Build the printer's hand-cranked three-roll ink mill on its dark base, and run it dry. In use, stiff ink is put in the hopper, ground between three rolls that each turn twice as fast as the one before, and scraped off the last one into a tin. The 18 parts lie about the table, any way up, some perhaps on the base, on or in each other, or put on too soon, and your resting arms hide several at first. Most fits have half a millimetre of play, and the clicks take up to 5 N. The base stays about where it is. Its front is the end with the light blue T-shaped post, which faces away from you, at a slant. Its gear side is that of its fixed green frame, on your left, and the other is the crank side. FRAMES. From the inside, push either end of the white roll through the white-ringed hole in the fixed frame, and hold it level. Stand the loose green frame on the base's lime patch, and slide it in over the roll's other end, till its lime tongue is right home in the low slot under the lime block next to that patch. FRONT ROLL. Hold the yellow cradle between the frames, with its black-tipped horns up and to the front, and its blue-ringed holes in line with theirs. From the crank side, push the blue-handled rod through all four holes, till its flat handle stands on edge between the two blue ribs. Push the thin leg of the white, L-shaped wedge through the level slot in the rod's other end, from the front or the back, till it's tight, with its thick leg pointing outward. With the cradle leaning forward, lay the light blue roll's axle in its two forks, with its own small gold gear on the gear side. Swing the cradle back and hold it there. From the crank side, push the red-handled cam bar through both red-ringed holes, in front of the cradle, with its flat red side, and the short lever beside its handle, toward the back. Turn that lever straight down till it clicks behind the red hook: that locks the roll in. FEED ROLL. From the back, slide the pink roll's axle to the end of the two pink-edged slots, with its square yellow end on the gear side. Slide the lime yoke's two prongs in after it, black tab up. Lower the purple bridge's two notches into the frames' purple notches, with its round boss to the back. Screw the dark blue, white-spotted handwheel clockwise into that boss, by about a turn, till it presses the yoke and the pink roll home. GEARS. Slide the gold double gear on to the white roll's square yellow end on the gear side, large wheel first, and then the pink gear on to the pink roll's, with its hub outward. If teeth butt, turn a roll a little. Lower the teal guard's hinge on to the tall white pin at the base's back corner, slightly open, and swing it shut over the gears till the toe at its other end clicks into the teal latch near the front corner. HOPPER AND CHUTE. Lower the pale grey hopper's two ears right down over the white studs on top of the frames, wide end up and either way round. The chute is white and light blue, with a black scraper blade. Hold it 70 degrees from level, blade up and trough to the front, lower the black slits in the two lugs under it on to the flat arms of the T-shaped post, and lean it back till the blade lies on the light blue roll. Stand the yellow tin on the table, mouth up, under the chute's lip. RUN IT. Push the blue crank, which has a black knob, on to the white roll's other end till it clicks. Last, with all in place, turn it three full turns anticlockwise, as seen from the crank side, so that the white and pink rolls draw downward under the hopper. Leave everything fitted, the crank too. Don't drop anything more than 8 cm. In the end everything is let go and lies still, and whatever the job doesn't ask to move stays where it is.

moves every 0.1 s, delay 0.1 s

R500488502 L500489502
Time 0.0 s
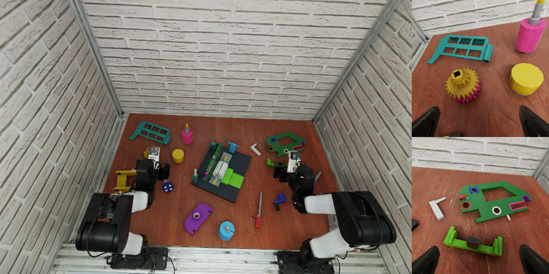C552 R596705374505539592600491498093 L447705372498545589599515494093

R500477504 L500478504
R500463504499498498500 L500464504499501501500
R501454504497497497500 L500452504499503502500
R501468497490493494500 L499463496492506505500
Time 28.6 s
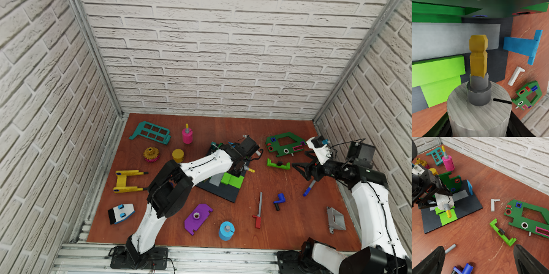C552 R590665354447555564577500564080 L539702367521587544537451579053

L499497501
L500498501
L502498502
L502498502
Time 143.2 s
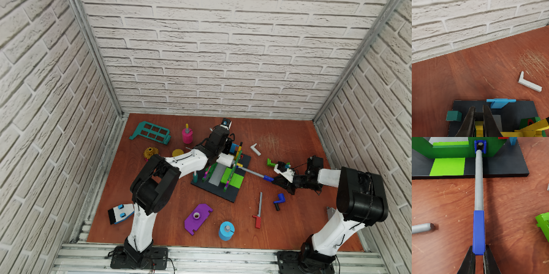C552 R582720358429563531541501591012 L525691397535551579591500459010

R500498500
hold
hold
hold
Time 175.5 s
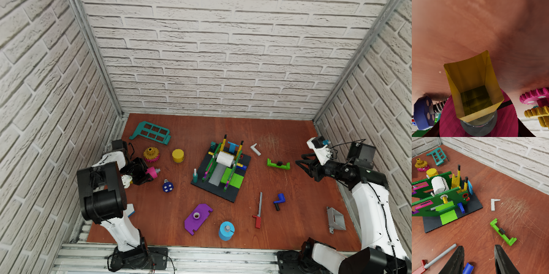C552 R590665353447555564577500564037 L440718360541588525452498588053

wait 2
L499503500
L499506500
L499507501
L499508502
L498508504
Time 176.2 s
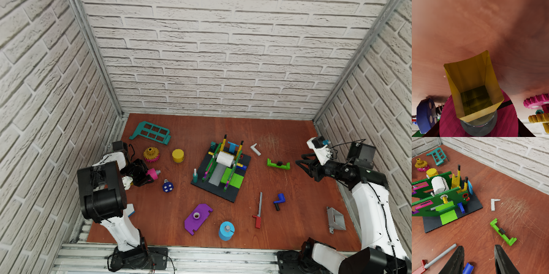C552 R590665353447555564577500564037 L440720359541588523452500588053

L498507505
L498504505
L498501505
L498500505
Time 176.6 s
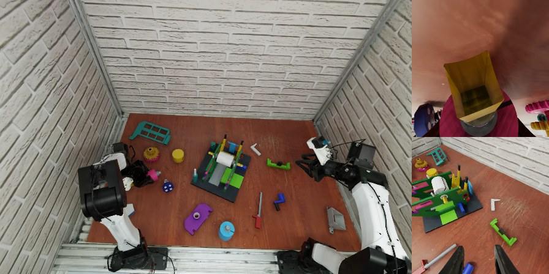C552 R590665353447555564577500564037 L440721359542588523452500588053

L498500504
L498500504
L499500503
L499500502
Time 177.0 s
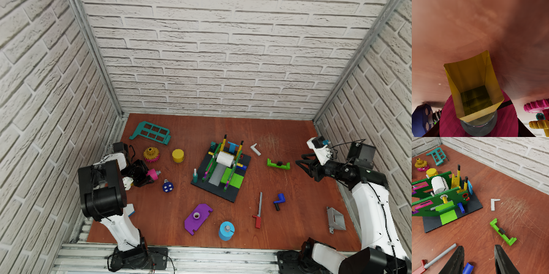C552 R590665353447555564577500564037 L440721360541588524452499588053

hold
hold
hold
hold
R504500505497501499500 L500501500499500500520
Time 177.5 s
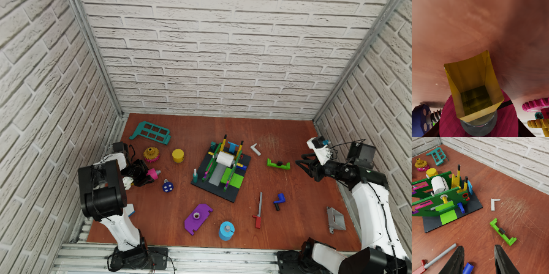C552 R590665353447555564577500564037 L440721360541588525452498588053

R508499510493501498500 L500501499499500500520
R506505523488501496492 L496492497499500501515
R502513531485501494492 L492482494
R498520531484501493495 L489476493
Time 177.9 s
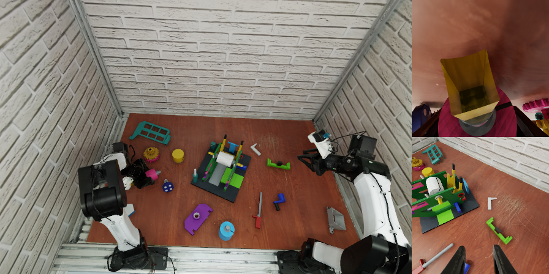C552 R593664359449560561578502563032 L440721359541588524451499587072

R496525531483503492500 L495470499502502501500
R496526531484504492500 L503468505504505502500
R495527533484504491500 L511469507505507502500
R498522522488504493500 L510476505504506502500
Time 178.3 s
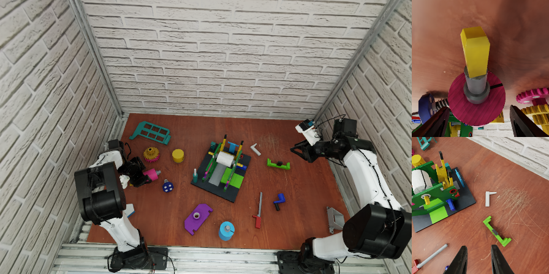C552 R590670371453572551577506563029 L438716359541588524451499587072

R496523520489504492500 L509473505506509503500
R493525520489504492500 L505469507509511504500
R488528528489503490500 L503463510512513505500
R492525520491503492500 L503468509511512504500
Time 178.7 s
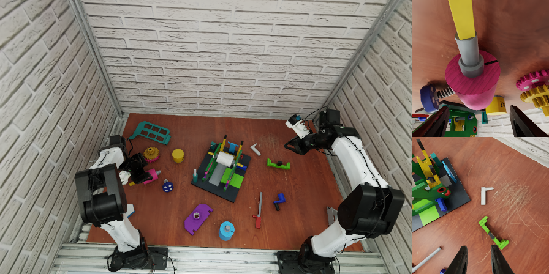C552 R588677379460581543579506561029 L440710361541588525456495590072

R492528517491504492500 L503467506510513504500
R491528517491504491500 L504467505510514504500
R487532524491503490500 L504462505512515504500
R488528517492503492500 L504466504511513504500
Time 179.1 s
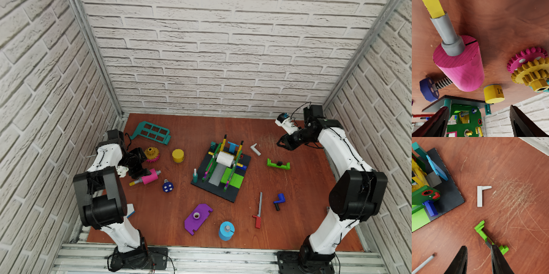C552 R584684387467587537580504560029 L439703364541587528466486593072

R489531513492503491500 L504465503511513504500
R489531513492503490500 L504465502511514504500
R485534519493503489500 L504461503513516505500
R487530513494502491500 L504466502511513504500
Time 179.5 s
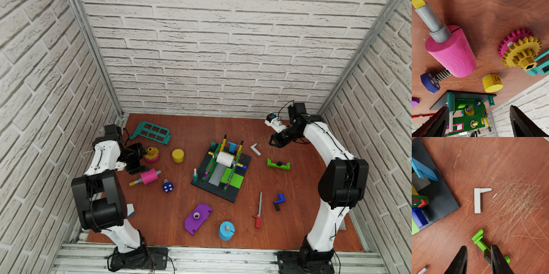C552 R579693393475592531580501559029 L440696365541586531476478595072

R489534508493503491500 L504465500512513505500
R490534509494503490500 L504464499512514505500
R486538514495502489500 L503460499513515506500
R487533509495502491500 L503464500512513505500
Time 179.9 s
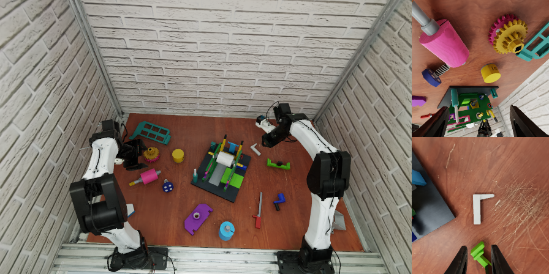C552 R574702398484595527581497559029 L440689366542585533488469594072

R490536505496502493500 L504460497514515506500
R495538506497502495500 L505455495515518507500
R499529507499502496500 L504460496514515506500
R500523505499502498500 L504456495516516508500
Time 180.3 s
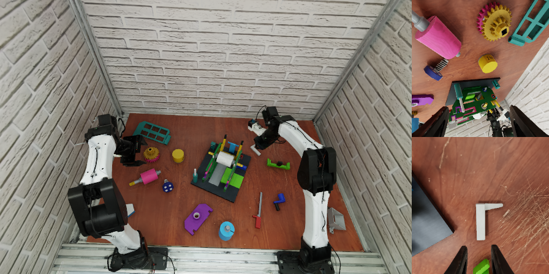C552 R570712400490597523580494559029 L441680365543583535501460592072

R499511502 L504456491516518509500
R498505502 L504452489518520510500
R499505500 L505449487520522511500
R499505499 L506453484520522512500
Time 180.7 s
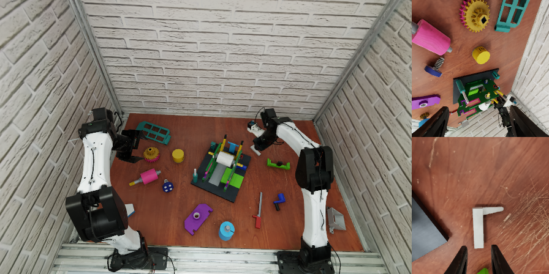C552 R570715401491597523581494558029 L442669364543581540518450584072

R499506499 L508457483520522513500
R499506498 L508462483519523513500
R500506497 L508464484519523514500
R501506497 L507467485520523514500
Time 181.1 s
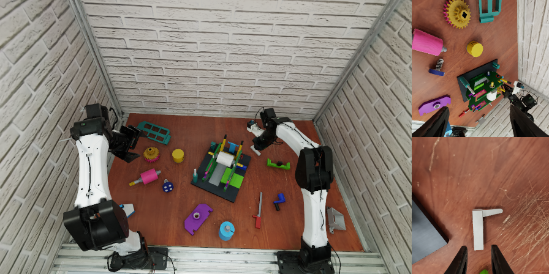C552 R570715402491597524581493558029 L443659360543579544539440570072

R501506497 L507469484520523515500
R501505497 L508472484520523515500
R501503498 L508473486520522516500
L507477487520522516500
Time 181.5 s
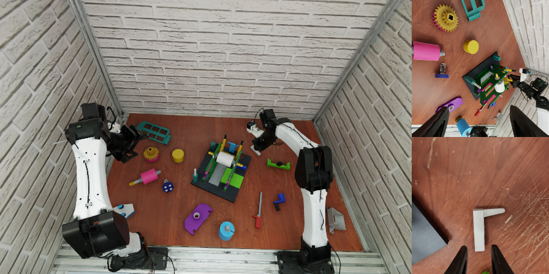C552 R570716401491597523581493558029 L445654356543578546558437552072

L508480488520523517500
L507485489520523517500
L508490490519523518500
L507496491518523518500
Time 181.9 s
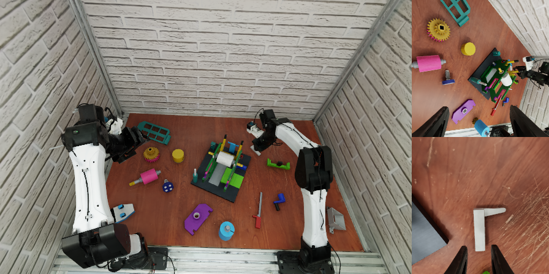C552 R570716401491597523581494558029 L446650352542576550574440530072

L506498493518523518500
L505501496519523519500
L504503498520523520500
L504505499520523521500
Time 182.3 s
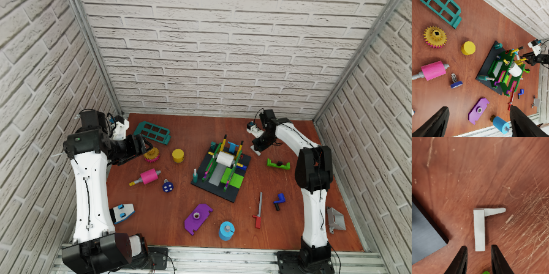C552 R570716401491597523581494558029 L448652349542576550585448508072

L503505500520523521500
L503506501520522521500
L502506502520522522500
L503507503520522522500
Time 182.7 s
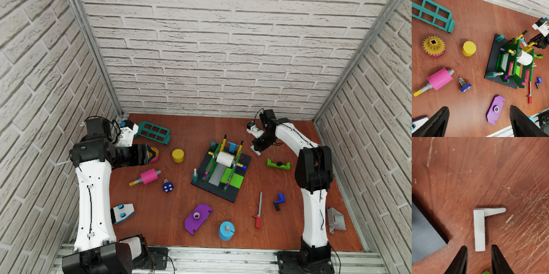C552 R570716401491597523581494558029 L450657347541576550591461485072

L502506503521522522500
L502507504521522521500
L502506506520520520500
L502502507517517517500
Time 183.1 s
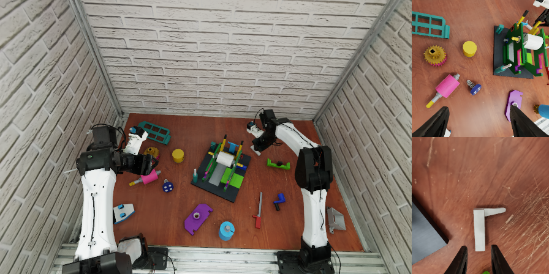C552 R570716401491597523581494558029 L451663345539576551590479463072

L502498510514512513500
L502496512512509510500
L503496512511507508500
L504497511510506507500
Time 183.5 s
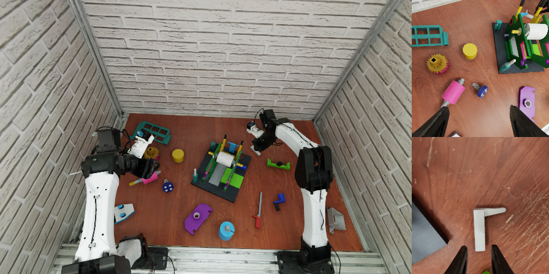C552 R570716401491597523581494558029 L452666347538576553587490451072

L504498511509505506500
L503497511509504506500
L501495510508503505500
L500494508508502504500
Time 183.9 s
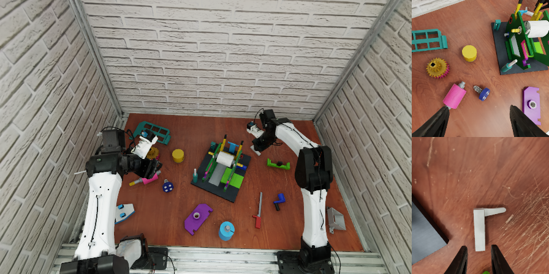C552 R570716401491597523581494558029 L454667348538576553585494448072

L499493507507502504500
L500493506506502504500
L500493505506502503500
L500492505506502503500
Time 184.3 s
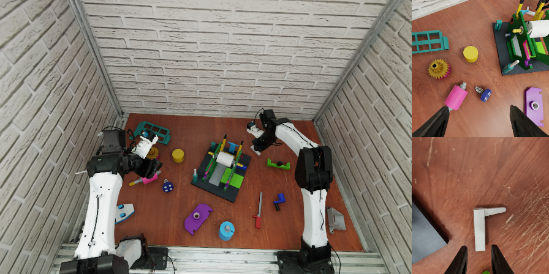C552 R570716401491597523581494558029 L454667349537576554585495448072

L500493505506502503500
L500494503504501502500
L500495501503501501500
L500497500
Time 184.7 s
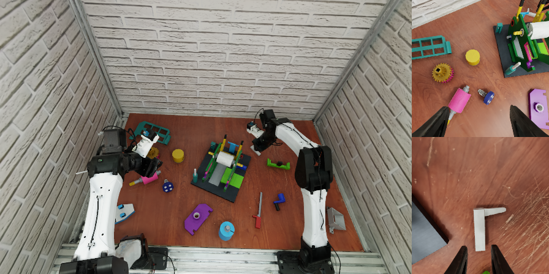C552 R570716401491597523581494558029 L454666350536574557584500446072

hold
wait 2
R498509504501499501500
R497519507501498503500
R496524508501498503500
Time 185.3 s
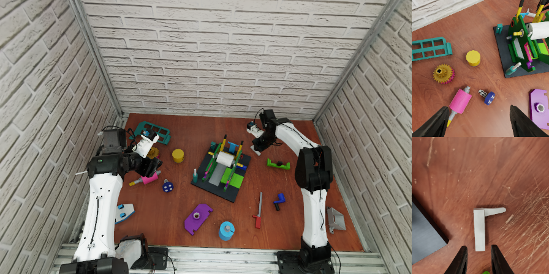C552 R570717401491597523581493558029 L454666350536574557584500446072

R495526506500497502500
R496521503500498502500
R496516503
R496510502
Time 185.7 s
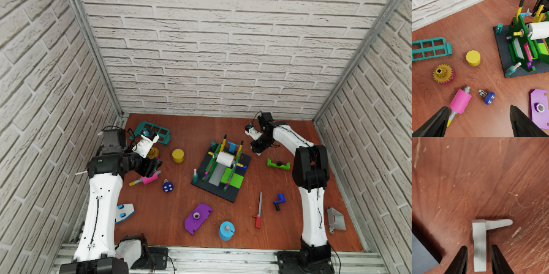C552 R569723403490597523581494559029 L454666350536574557584500446072

R497508502
R497507500
R498507499
R497507499
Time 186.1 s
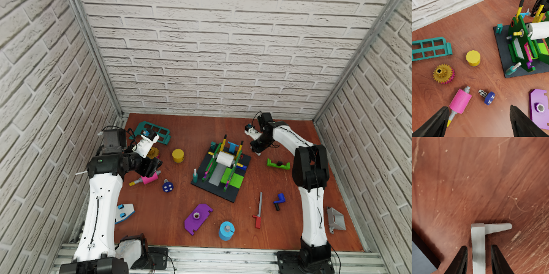C552 R569723404490597524581494559029 L454666350536574557584500446072

R497507498
R498506498
R499504499
hold
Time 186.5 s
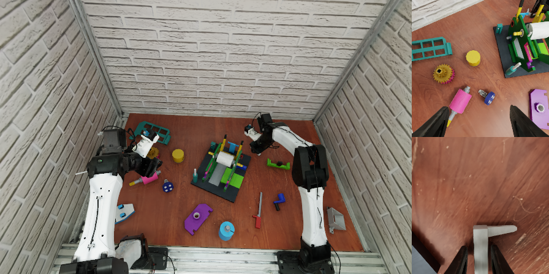C552 R568725403489597523580495559029 L454666350536574557584500446072

hold
R500500501500499500477
R500500500500500500477
R501499500500500499490
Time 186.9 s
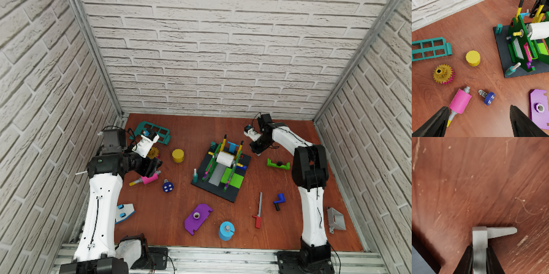C552 R568725403488597523580495560016 L454666350536574557584500446072

R501499500500500500493
R501499500500500500493
R501499500500500500493
R501495500
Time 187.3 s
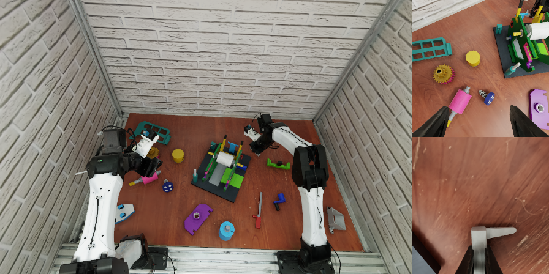C552 R568725403488597523580495560014 L454666350537574557584500446072

R501492500
R501482500
R500472500
R500473501
R500478502
R501484500
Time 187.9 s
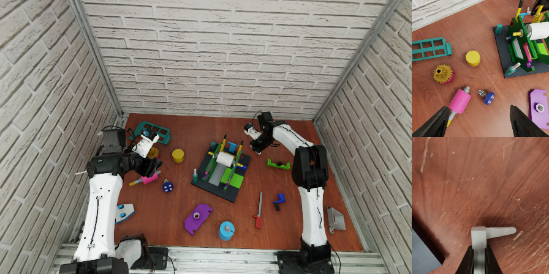C552 R568722403488597522580496560014 L454666350537574557584500446072

R500485501
R500484502
R500484503
R500485504
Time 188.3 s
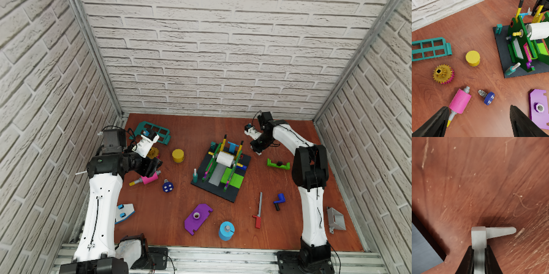C552 R568722402489597520580497561014 L454666350537574557584500446072

R500485504
R500486504
R500489502
R500492502
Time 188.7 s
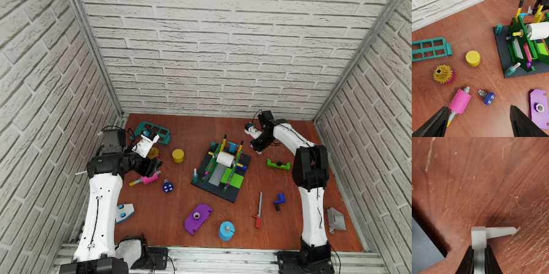C552 R568720403488597522580496560014 L454666350537574557584500446072

R500497501
hold
R500502500
R500502500
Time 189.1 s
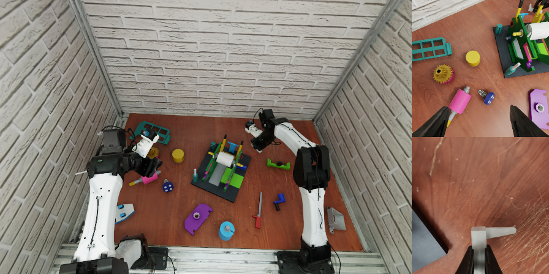C552 R568718403488596523580495560014 L454666350537574557584500446072

R500502499
R500502500
R500502500
R500502500
R500502500
R500502500
hold
R499488500 L501495508504502500500
R499474500499501500490 L502490516507504500500
R496466499499505504490 L507487530512507499461
R493467496498509508490 L512487541516510499461
R492476490495510510490 L514490542516510499479
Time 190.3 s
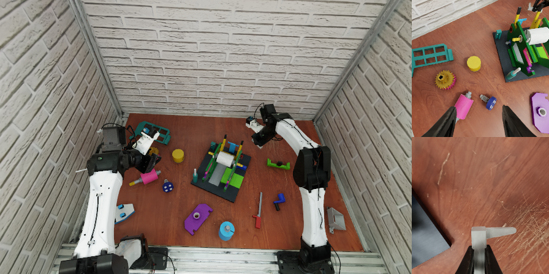C552 R567710405487596526580495559014 L455664354539570560582502443044

R491478489494512512490 L518489544518511499500
R489476492495514514490 L520488545520512499500
R489477493496513513490 L519488541519511499500
R488476493496514514490 L522489541520511499500
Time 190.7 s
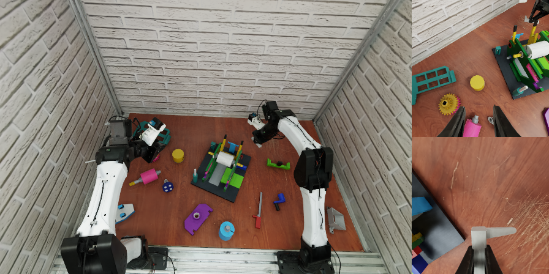C552 R565705403480595523586506551014 L460662366547561564576509436034

R486475494496515515490 L525489540521512498500
R488478495496513514490 L522492534518510498500
R488476495496514515490 L525494533519511498500
R487475495495515516490 L528495532520512498500
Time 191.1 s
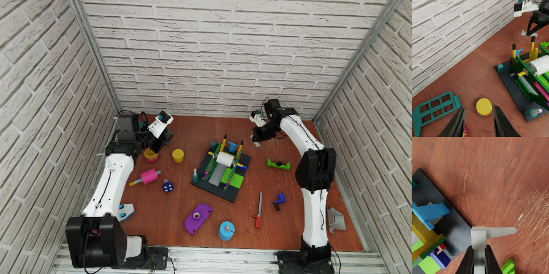C552 R562701402472593522590517541014 L466659376555550567570517431034

R489479495496512513490 L524498525516510499500
R487477494495513515490 L527498524518511498500
R486476494494514517490 L531497524520512498500
R485473493492516519490 L538498523522515497500
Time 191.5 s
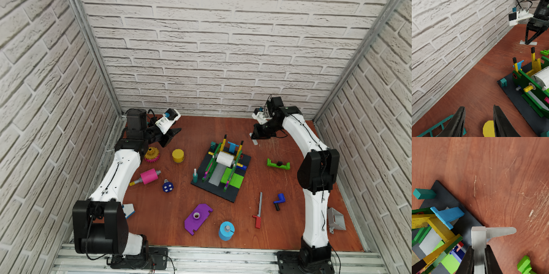C552 R559695401462590522591532527014 L475657385564537568562528427034

R485472492490517520490 L542499521523516497500
R484472491489517520490 L542499515524516497500
R484473490488516520490 L542496511526516497500
R484471490488515521490 L542497505526516497500
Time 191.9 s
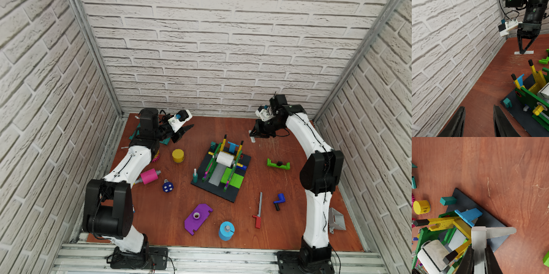C552 R556689400451584522587548510014 L488658391576522562551540424034

R485470490487515521490 L542498501526516496500
R485470489486515521490 L541501495526515496500
R485471488485514521490 L541503491525515496500
R485471487484513521490 L540504485525515496500
